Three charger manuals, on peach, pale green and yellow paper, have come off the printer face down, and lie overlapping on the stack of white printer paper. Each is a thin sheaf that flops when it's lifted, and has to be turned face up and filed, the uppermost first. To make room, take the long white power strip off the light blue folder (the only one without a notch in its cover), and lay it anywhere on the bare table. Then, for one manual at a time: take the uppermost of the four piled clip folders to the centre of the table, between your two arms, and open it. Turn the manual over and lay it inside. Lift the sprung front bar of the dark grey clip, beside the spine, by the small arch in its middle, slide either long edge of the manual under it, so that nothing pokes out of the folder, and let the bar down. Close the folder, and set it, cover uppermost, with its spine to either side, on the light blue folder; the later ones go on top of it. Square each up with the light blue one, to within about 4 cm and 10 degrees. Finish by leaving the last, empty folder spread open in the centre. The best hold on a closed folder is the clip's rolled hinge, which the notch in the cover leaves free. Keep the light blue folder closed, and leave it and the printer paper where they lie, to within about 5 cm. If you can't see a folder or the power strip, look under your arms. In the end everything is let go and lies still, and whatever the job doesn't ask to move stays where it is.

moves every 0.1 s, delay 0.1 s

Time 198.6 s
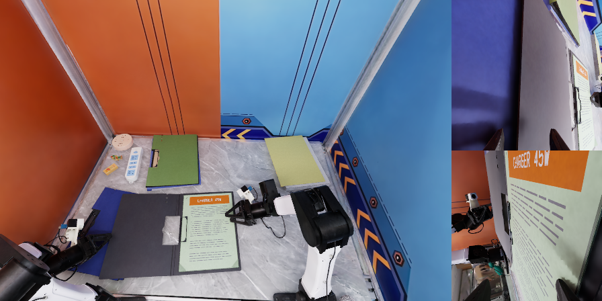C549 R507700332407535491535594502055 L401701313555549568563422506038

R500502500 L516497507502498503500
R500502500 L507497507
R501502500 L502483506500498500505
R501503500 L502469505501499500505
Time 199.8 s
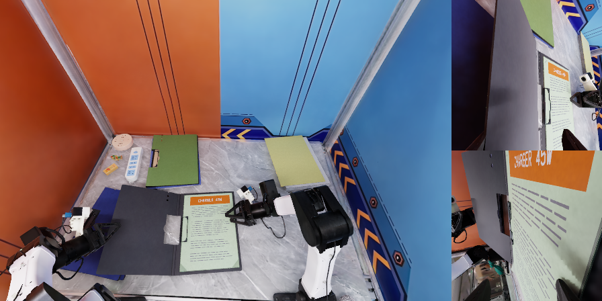C549 R507700332407535491535594502055 L413678315552549569566425503059

L520463504498498498500
L519466504
R499477503500502500500 L523464505498497500500
R498453507500503500500 L526464506497496500500
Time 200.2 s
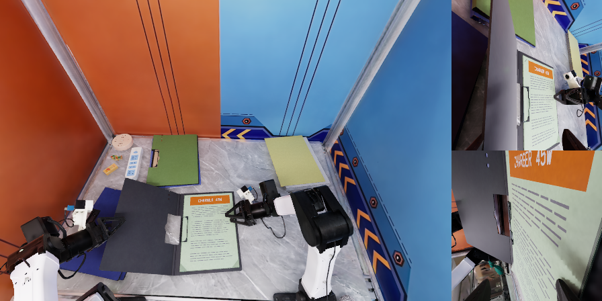C549 R507700332407535491535594502055 L421668315555548568564423502059

R493434509500505500500 L532462508498495501500
R488417512503505503500 L531459512500493502500
R487430512505503505500 L515469514501490502500
R483438507504502505500 L510472518502488502500
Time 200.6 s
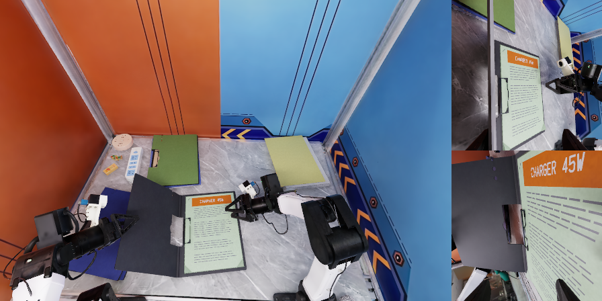C549 R507685334408539497539592497055 L437659312561550561563423500059

R481445504502502505500 L510475520503487502500
R479444503502502505500 L517471519506490503500
R473435505506503506500 L520466520509489503500
R469431506507504507500 L521465523510487502500
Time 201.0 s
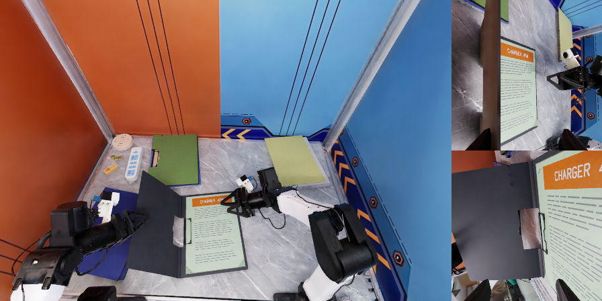C549 R502678334409541499541591491055 L445657312559555559565424506059

R469435504507503507500 L520465523511487501500
R466436505508504507500 L520467526511486500500
R464437505508504507500 L522469527511486499500
R463438503509504508500 L523469527511486498500
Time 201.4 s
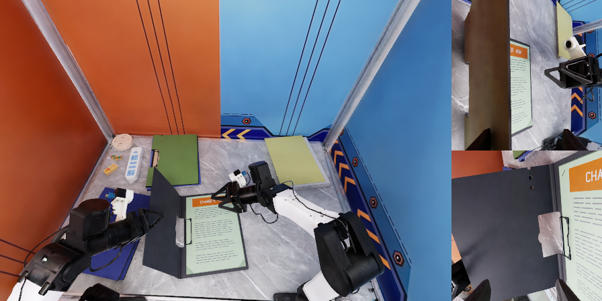C549 R493670335410543502542590488055 L455656313557558558568427506059

R459437502509504508500 L525469526512487496500
R458438501510505509500 L525469526513487495500
R455437501510505509500 L528469525513488494500
R467444502509504509500 L519467523513489493500
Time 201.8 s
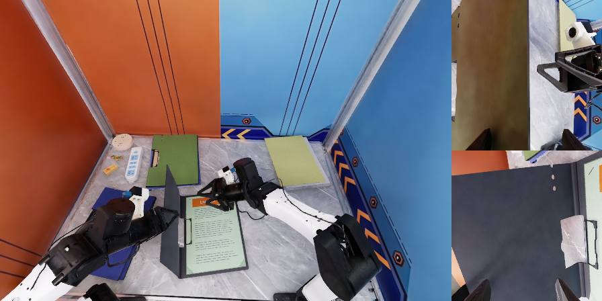C549 R481663334410544507543589487055 L466657314555560558570429507059

R480452504508503509500 L523468524513489492500
R491462505507502509500 L530471523513490492500
R494466503507500509500 L532470521513491492500
R494465502508498509500 L522468519513491491500
